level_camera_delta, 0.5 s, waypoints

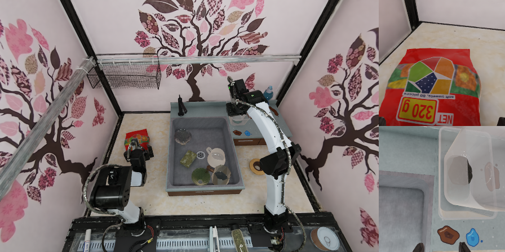R 236 607 614, 9 81 59, 98 -18 9, 32. L -301 799 505, -30 32 90, 95 4 30, 95. Camera 885, -1 77 64, 100 1 0

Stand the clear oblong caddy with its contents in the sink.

R508601555500501500492 L500500500
